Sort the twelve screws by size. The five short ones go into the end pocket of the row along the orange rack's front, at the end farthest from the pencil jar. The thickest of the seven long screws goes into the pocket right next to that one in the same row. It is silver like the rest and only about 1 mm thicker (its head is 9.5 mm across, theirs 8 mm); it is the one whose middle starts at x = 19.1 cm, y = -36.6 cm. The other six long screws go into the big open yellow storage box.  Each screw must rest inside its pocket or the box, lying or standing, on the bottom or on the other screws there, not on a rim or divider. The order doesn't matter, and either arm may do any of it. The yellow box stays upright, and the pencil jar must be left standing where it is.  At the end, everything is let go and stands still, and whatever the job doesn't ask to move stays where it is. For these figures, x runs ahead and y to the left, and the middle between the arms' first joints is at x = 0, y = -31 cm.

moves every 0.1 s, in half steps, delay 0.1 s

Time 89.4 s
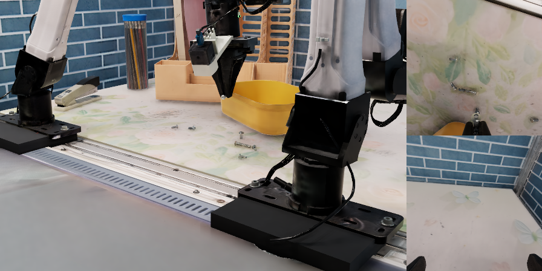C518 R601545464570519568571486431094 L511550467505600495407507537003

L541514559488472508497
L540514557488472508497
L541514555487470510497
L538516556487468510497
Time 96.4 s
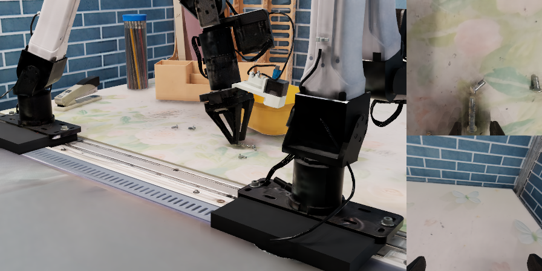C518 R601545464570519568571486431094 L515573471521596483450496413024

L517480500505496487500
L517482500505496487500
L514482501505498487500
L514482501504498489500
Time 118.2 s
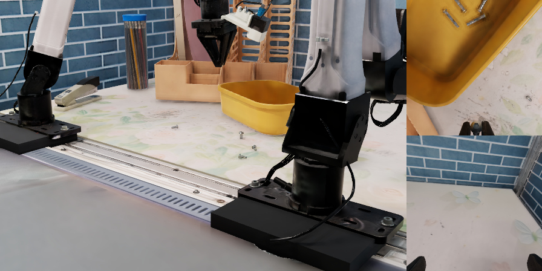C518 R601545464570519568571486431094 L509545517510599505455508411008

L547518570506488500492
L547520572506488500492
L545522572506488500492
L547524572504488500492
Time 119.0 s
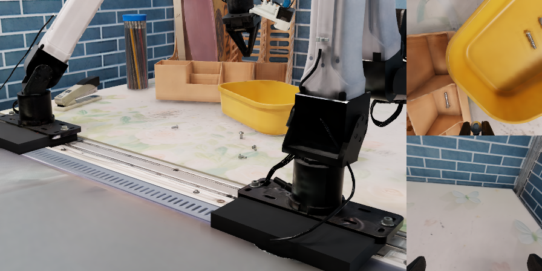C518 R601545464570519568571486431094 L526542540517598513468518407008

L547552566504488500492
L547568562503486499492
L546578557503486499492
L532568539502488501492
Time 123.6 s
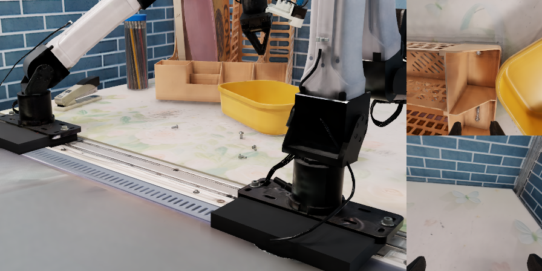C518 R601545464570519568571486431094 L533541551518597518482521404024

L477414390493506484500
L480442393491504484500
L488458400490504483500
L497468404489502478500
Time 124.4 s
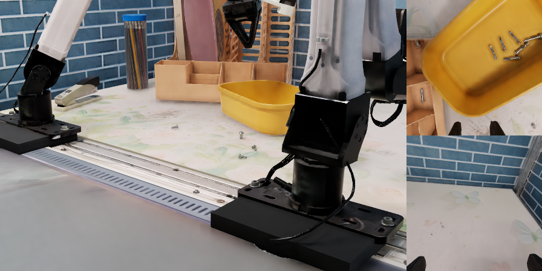C518 R601545464570519568571486431094 L524535521520597509477514404024

L499478405490502477500
L496484406488502476500
L495486405488502476500
L494486407488502476500
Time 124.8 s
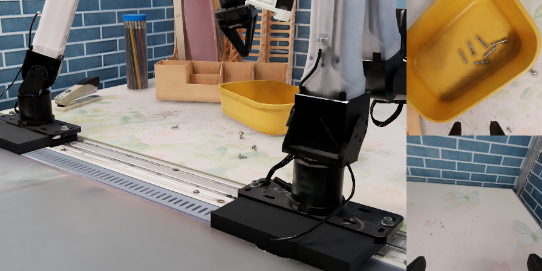C518 R601545464570519568571486431094 L521538507524597505476511404024

L496486406488502476500
L496490406485502477500
L496492408485502477500
L496496408485502477500
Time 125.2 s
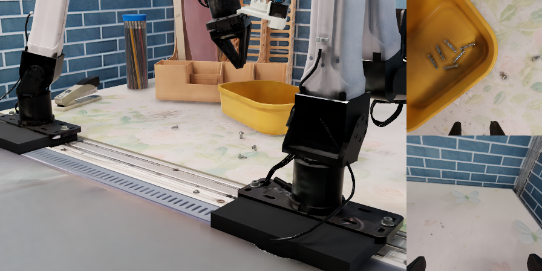C518 R601545464570519568571486431094 L518542493528596501474508404024

L496498408485502477500
L498502409485502477500
L499504409485500477500
L504508413485500477500
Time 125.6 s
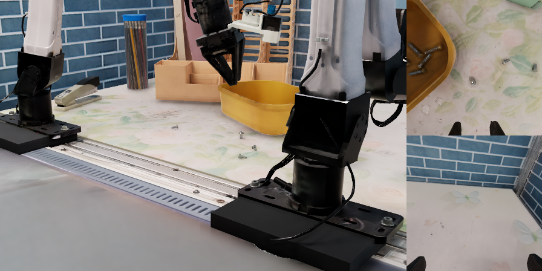C518 R601545464570519568571486431094 L514548480531595496472505404024

L507510417484500476500
L512516421485500477500
L513518423487500478500
L522524427488498480500
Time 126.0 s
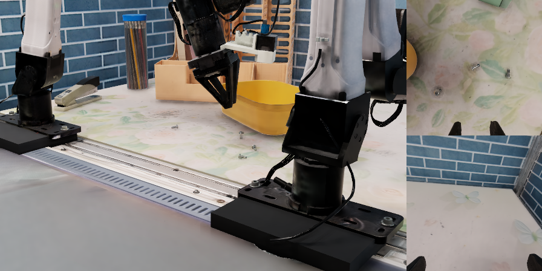C518 R601545464570519568571486431094 L512556468534594492471502404024

L525530437491498484500
L526528456494496487500
L523530470497496490500
L522524477498498488500
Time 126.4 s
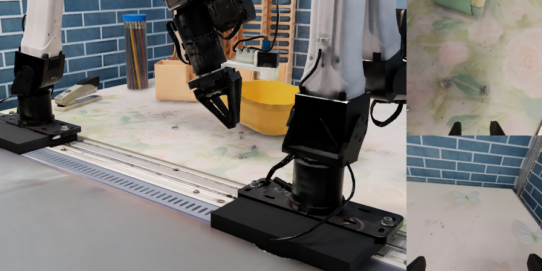C518 R601545464570519568571486431094 L513562459537592489471500404024

L521522478497498490500
L517520479499500491500
L516514481498500493500
L515508484499500491500
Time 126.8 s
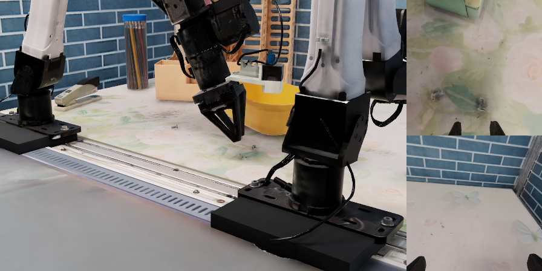C518 R601545464570519568571486431094 L515567457538592489472500404024

L511508487498502493500
L508508490498502493500
L506512491498502493500
L503512493
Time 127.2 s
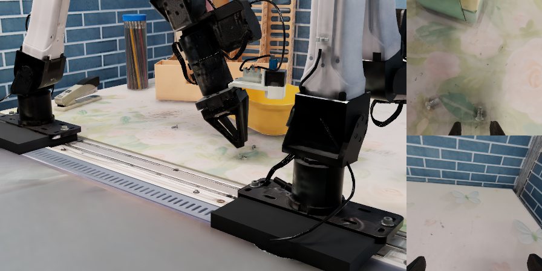C518 R601545464570519568571486431094 L516569456539591489472500404024

L504506491
L506498491
L506494490
L504494491
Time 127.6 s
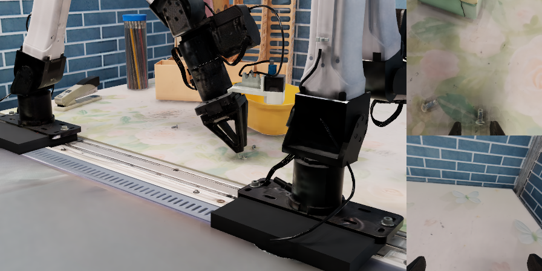C518 R601545464570519568571486431094 L516571456540591489473500404024

L503494493
L502496494
L501494496
L503494497
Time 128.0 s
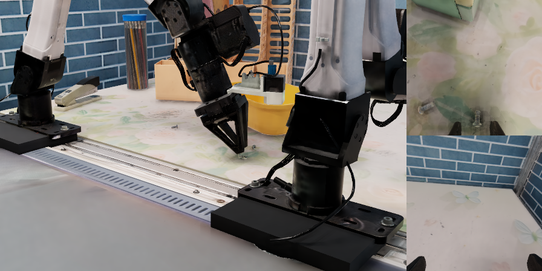C518 R601545464570519568571486431094 L516571455541591488472500404024

L503494499
L502494501
L500496500
L500496500
L500496500
L500496500
L502494501
L500494500
L500496500
L500496500
L500496500
L502496501
hold
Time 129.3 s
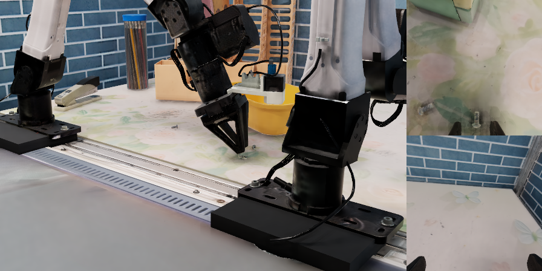C518 R601545464570519568571486431094 L516571455541590488472500404024

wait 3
L503506499500504500500
L503512499500510500500
L503516497500516500500
L501522496499514502500
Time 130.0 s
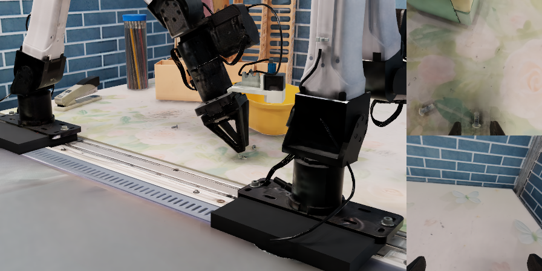C518 R601545464570519568571486431094 L517571455542590488470501405024

L501526498499510502500
L500528500499506504500
L497532501500504506500
L497530501500502506500
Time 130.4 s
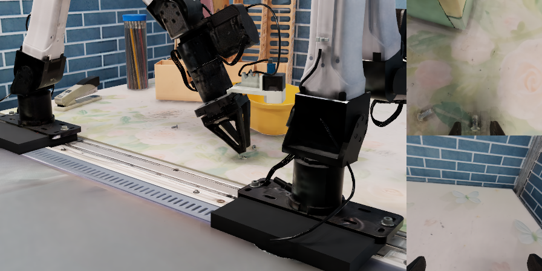C518 R601545464570519568571486431094 L517571454543589486466502406024

L497530501500502506500
L497530501500502506500
L497530503500502506500
L495530502500502506500
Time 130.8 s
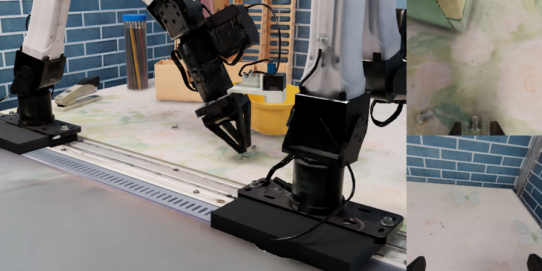C518 R601545464570519568571486431094 L517571454544589486466502406024

L495530502500502506500
L495526502500502506500
L497514501
hold
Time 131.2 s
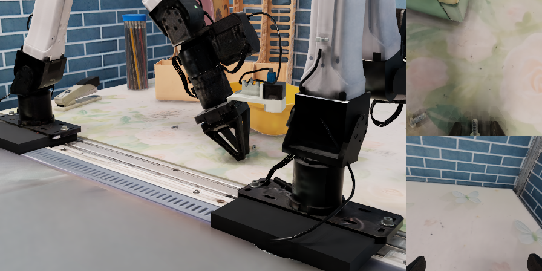C518 R601545464570519568571486431094 L517574455541590486466501406024

hold
hold
L500500500500500500475
L500500500500500500475
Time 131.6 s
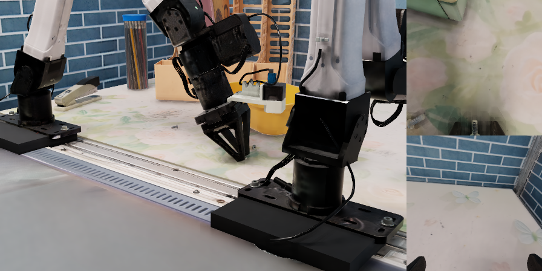C518 R601545464570519568571486431094 L517574455541590486465501406016

L500500500500500500491
L500498500500500500493
L501488503500500500493
L500476506500500500493
L499460508
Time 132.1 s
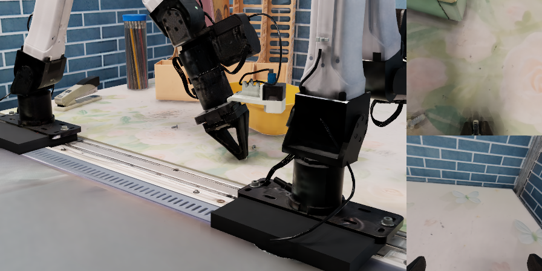C518 R601545464570519568571486431094 L517575455541590485465501406007

L500442511
L501416520
L506390524
L509380532
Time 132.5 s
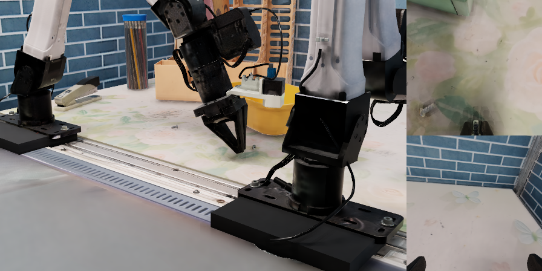C518 R601545464570519568571486431094 L516570457539591486466501406007

L504384538
L495420528
L490452515
L487474501
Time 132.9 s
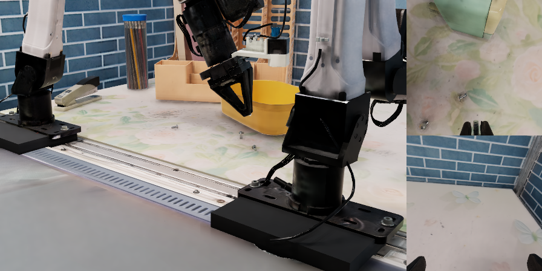C518 R601545464570519568571486431094 L519557463542590486467501406007

L491476494
L498472495
L500472494
L502472494
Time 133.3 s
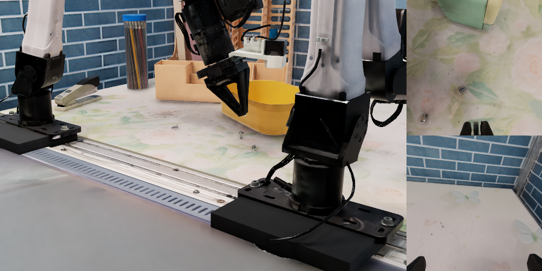C518 R601545464570519568571486431094 L517557463539591486466500406007

L503476497
L503484499
L501494498
hold
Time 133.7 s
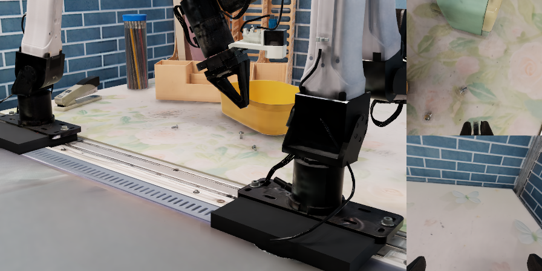C518 R601545464570519568571486431094 L517554463541590486466501406007

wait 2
L512482529
L524460559
L531454579
L529464589
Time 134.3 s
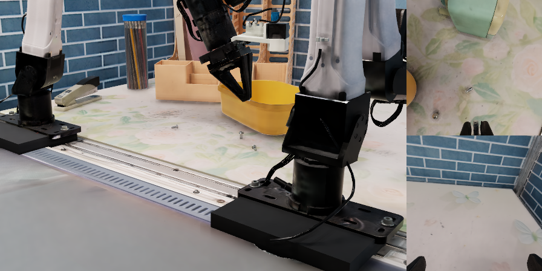C518 R601545464570519568571486431094 L520549467542590485466500406007

L512488582502504505493
L506502576501506509493
L508512576504506510493
L512518578506504513493
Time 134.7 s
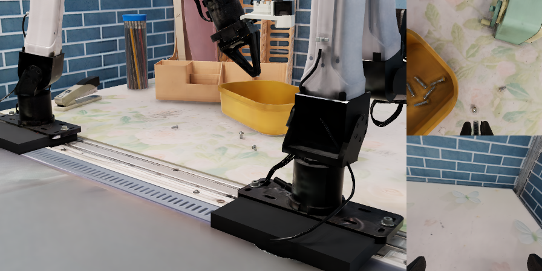C518 R601545464570519568571486431094 L524543482544589487468502405007

L511528580509500516493
L509532581510498519493
L508532583512496520493
L507532587515494521493
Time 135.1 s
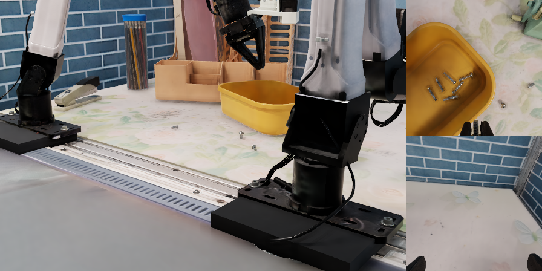C518 R601545464570519568571486431094 L528542495541591491469504405007

L505534590517492522493
L504536592517492522493
L504536594517490522493
L503536596517490522493
